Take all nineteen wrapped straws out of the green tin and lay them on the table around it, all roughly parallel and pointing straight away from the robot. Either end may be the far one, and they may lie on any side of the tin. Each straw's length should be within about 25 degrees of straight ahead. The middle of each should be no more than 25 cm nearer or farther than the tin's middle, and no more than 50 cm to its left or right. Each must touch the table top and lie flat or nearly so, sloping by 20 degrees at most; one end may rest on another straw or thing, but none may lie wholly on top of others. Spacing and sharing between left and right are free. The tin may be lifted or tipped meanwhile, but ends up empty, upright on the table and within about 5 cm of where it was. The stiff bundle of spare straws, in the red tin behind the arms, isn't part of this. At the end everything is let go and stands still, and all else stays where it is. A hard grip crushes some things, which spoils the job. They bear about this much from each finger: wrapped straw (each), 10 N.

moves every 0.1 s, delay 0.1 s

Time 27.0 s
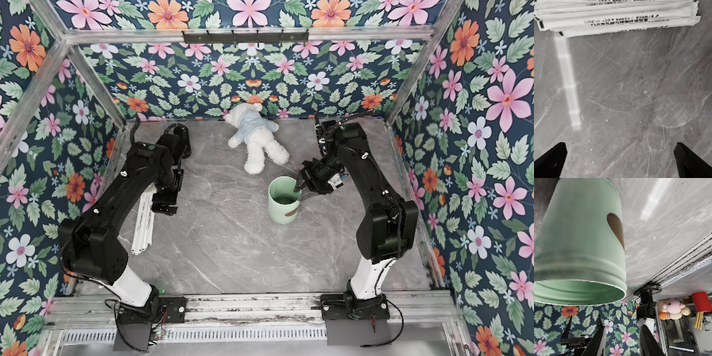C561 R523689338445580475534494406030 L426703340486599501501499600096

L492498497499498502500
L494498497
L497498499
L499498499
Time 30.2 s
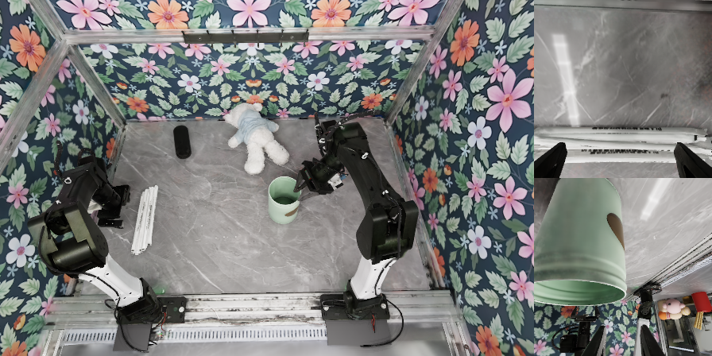C561 R523689338445580475534494406030 L379727338498600498496502600096

L499531508503502498500
L502521509503502498500
L505516507502501498500
L513514508
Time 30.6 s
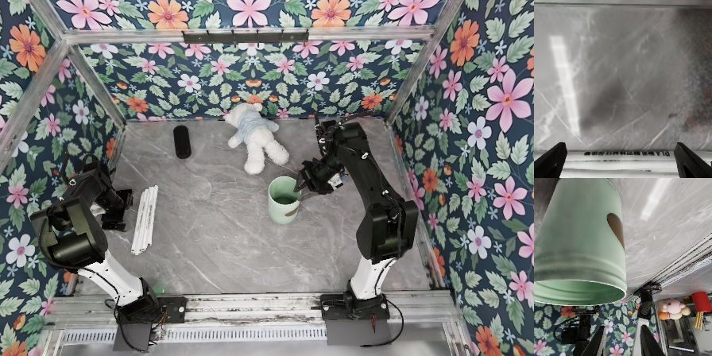C561 R523689338445580475534494406030 L378733338497600500497500600096

L521513509500501497500
L529513510499501497500
L534513511499501497500
L534513510499500497500
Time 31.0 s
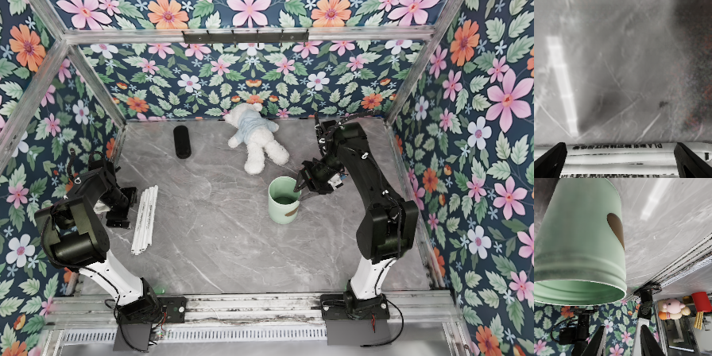C561 R523689338445580475534494406030 L382733341497600501499499600096

L533513508499498497500
L531510506498498497500
L529507505498498497500
L529507504498498497500
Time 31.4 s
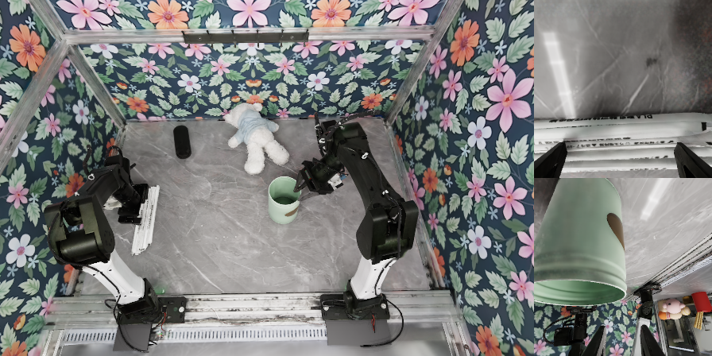C561 R523689338445580475534494406030 L389733344497600501500499600096

L528507504498498497500
L526507503498498497500
L519507502498498497500
L517507502498498497500
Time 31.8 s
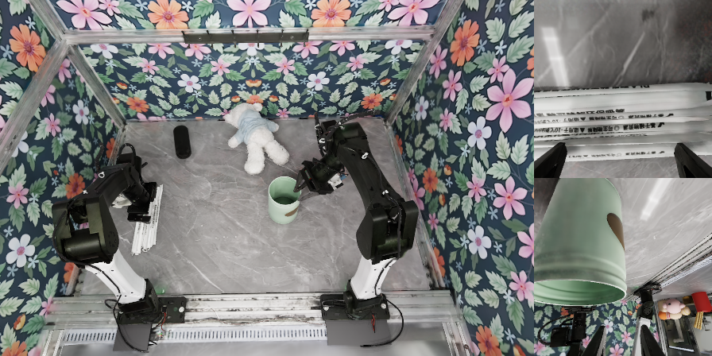C561 R523689338445580475534494406030 L397733346497600501499499600096

L516507502499499497500
L517507502499499497500
L517507502499500497500
L516507502499500497500
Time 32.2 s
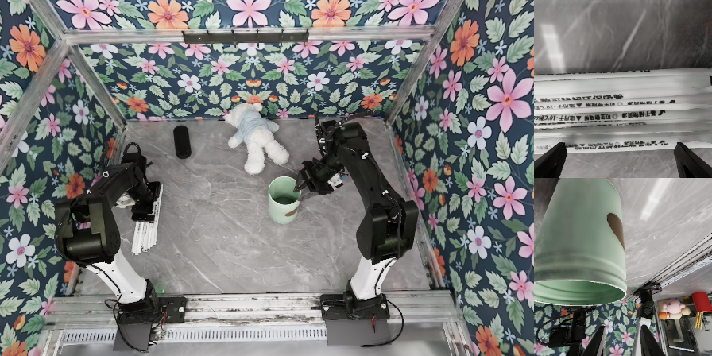C561 R523689338445580475534494406030 L400733346497600501498499600096

L517507502499500497500
L515507502
L512507501
L509507501
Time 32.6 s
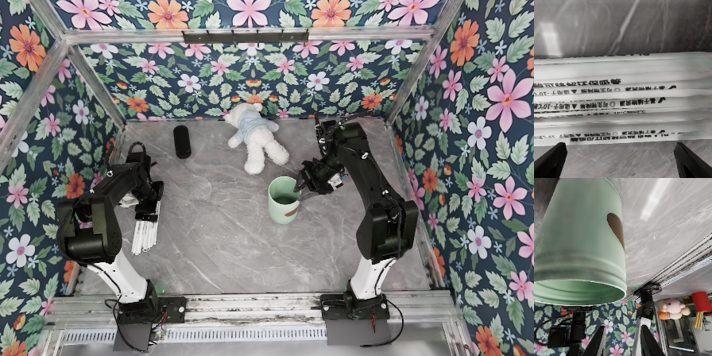C561 R523689338445580475534494406030 L402733347498600501498499600096

L508507501
L508507500
L508507501
L507507500
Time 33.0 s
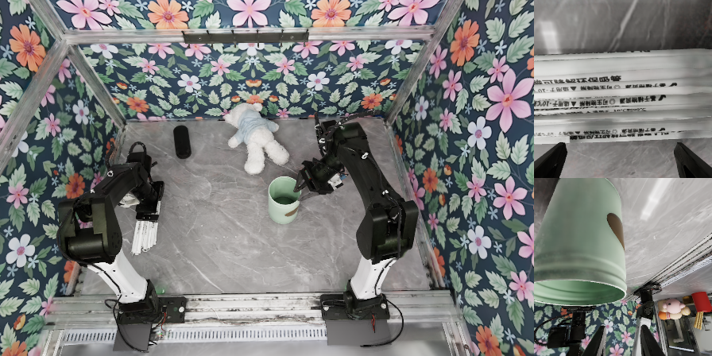C561 R523689338445580475534494406030 L403733347498600501498499600096

L505506500
L502504501
L501502500
hold
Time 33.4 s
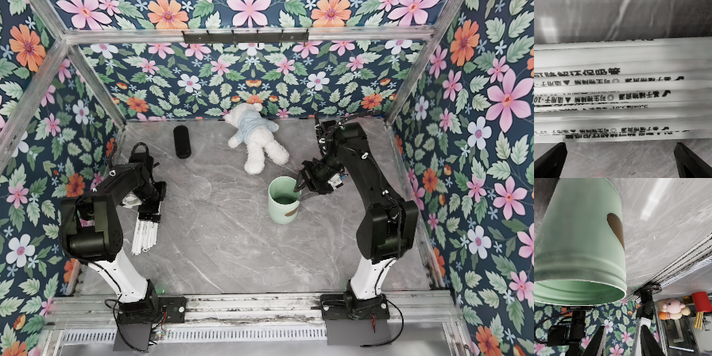C561 R523689338445580475534494406030 L405735347500600500498500600096

hold
hold
hold
hold
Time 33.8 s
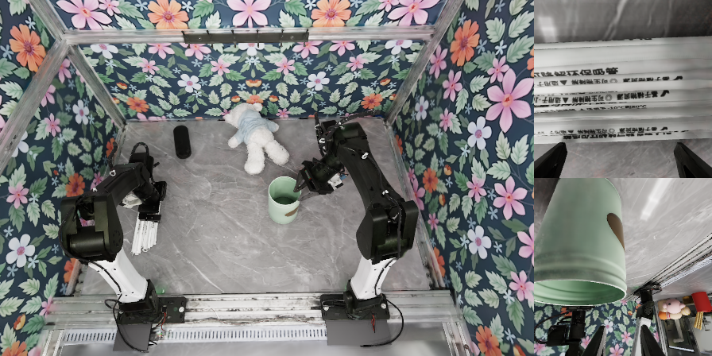C561 R523689338445580475534494406030 L405735347500600500498500600096

hold
hold
hold
hold
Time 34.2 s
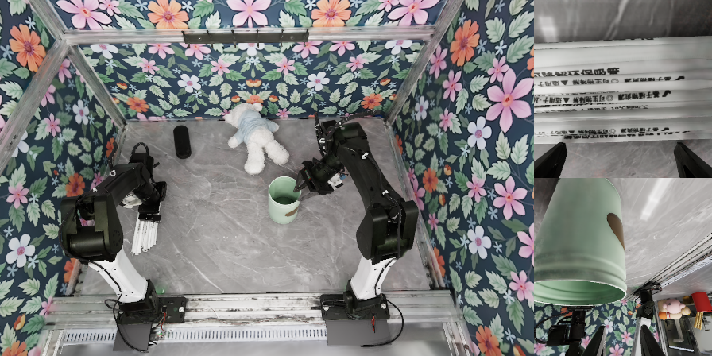C561 R523689338445580475534494406030 L405735347500600500498500600096

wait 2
L500491500
L501483501
L500474500
L499466503
L487466501
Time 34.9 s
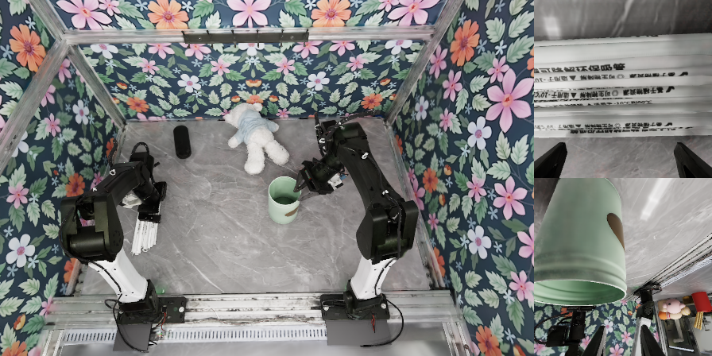C561 R523689338445580475534494406030 L405733346500600498498502600096

L475469498
L463477493
L455483490
L461486492
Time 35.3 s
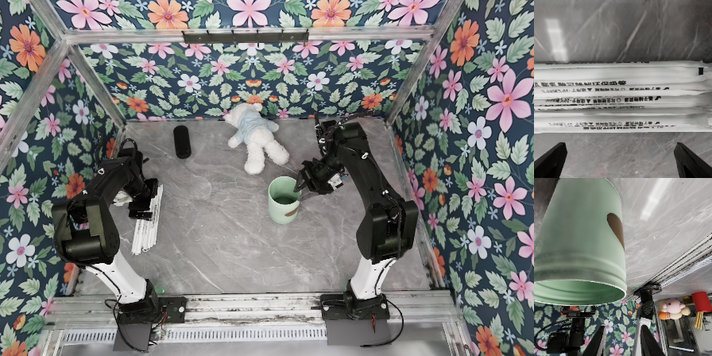C561 R523689338445580475534494406030 L398728345500600498496502600096

L462488492502503501500
L462490492503504501500
L466491493503504501500
L471498493503503501500
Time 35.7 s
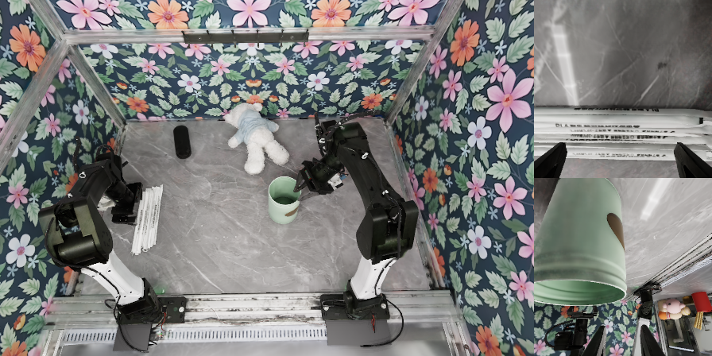C561 R523689338445580475534494406030 L388728342501600497495503600096

L478503495503504501500
L484504497503503501500
L489508499502503501500
L493509502502502501500
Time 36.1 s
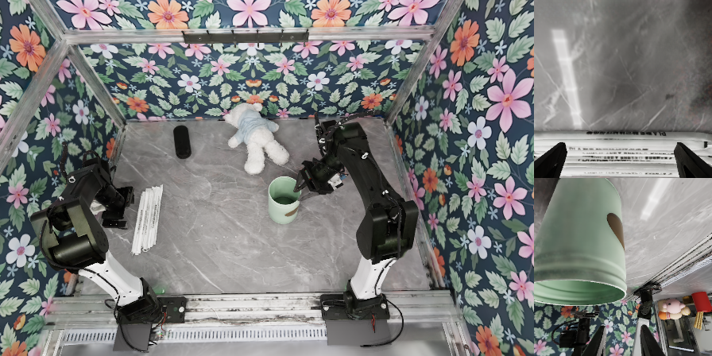C561 R523689338445580475534494406030 L380729339501600498496502600096

L495511503
L495511502
L495511502
L495510502
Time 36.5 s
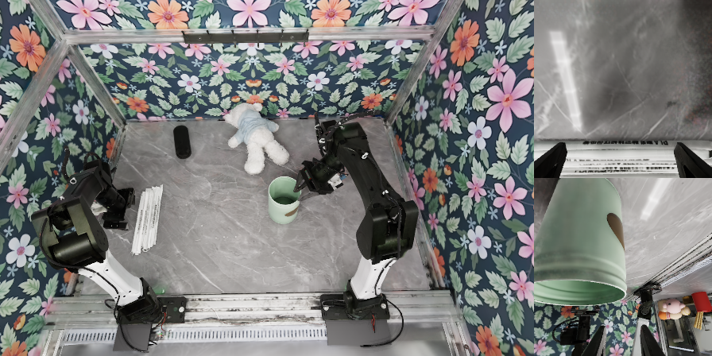C561 R523689338445580475534494406030 L380732339501600499498501600096

L495510502
L496508501
L496507501
L496507501
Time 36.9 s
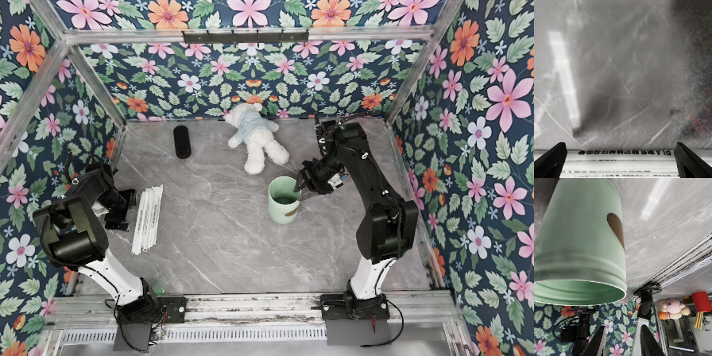C561 R523689338445580475534494406030 L380735339500600499498501600096

L496506501
L496504500
L496502500
L496502500
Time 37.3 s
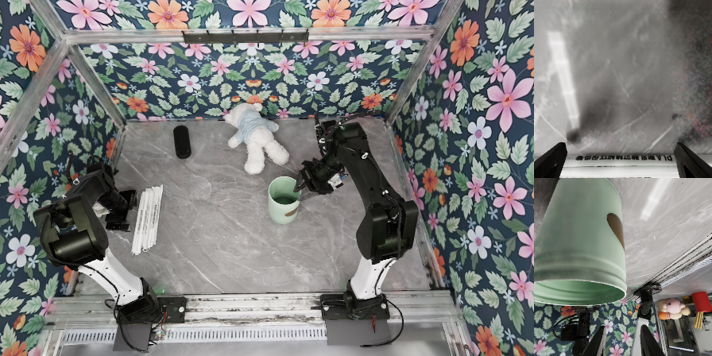C561 R523689338445580475534494406030 L380736339500600499498501600096

L496502500
L496502500
L496501499
L497501499
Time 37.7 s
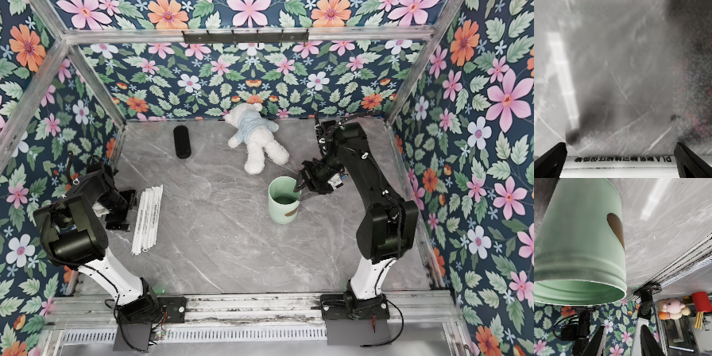C561 R523689338445580475534494406030 L379736339500600500498500600096

hold
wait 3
L506500503
L512500505
L518500508
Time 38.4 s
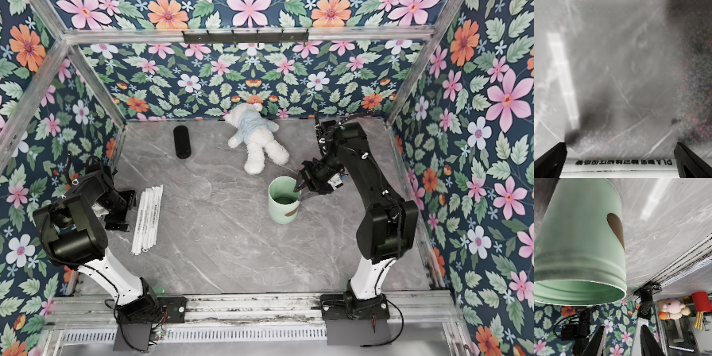C561 R523689338445580475534494406030 L379736339500600500498500600096

L523500510
L525500510
L523499509
L517499506
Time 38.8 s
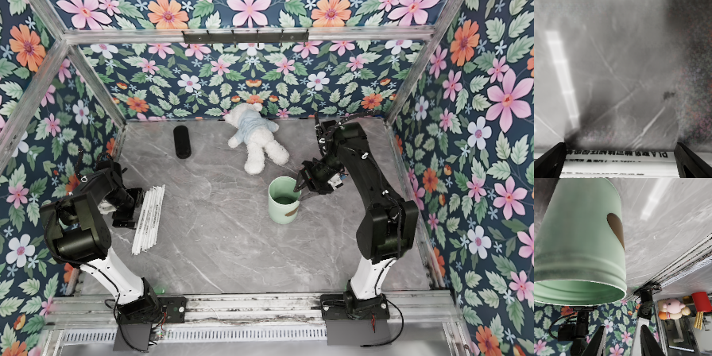C561 R523689338445580475534494406030 L385736342500600499500501600096

L515499505
L514499505
L514499505
L513499504
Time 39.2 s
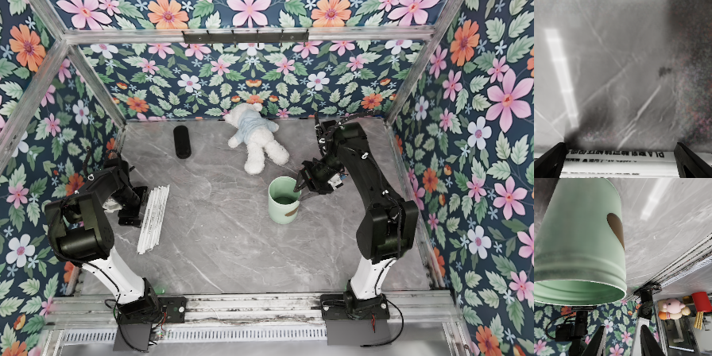C561 R523689338445580475534494406030 L389736343500600499499501600096

L512498504
L512497504
L511497503
L510496503
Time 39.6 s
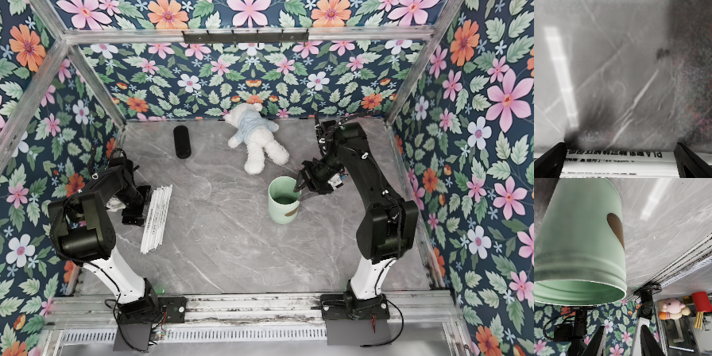C561 R523689338445580475534494406030 L391736344499600499499501600096

L509495503
L508495503
L507495502
L506495502
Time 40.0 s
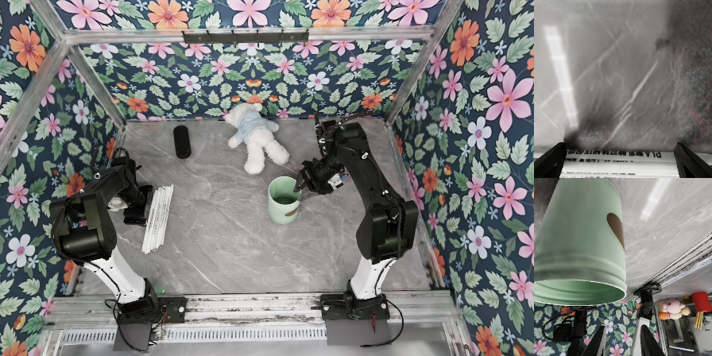C561 R523689338445580475534494406030 L393736344499600499499501600096

L506495502
L506495502
L505495502
L503496502
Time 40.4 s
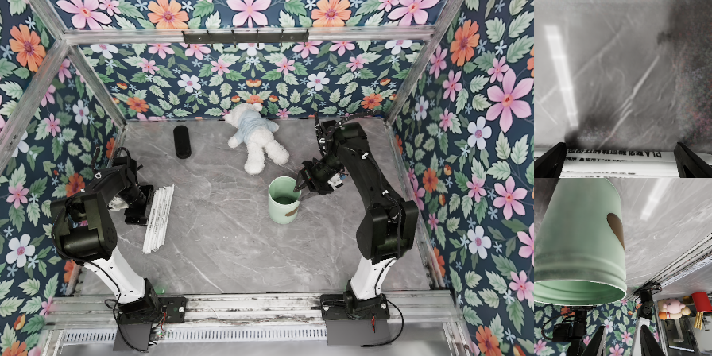C561 R523689338445580475534494406030 L394736344499600499498501600096

L501496502
L501497502
L500497502
L500498501
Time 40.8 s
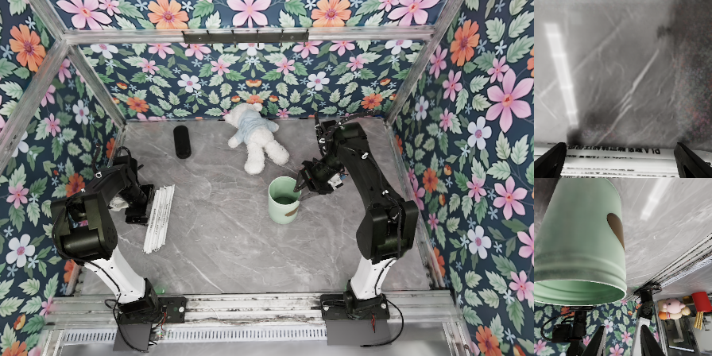C561 R523689338445580475534494406030 L394736344500600499498501600096

L500498501
hold
L500498501
hold
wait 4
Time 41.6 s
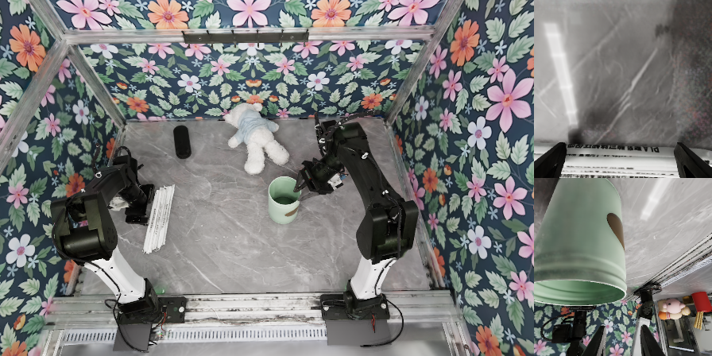C561 R523689338445580475534494406030 L394735345500600499498501600096

hold
hold
hold
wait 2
L507500502
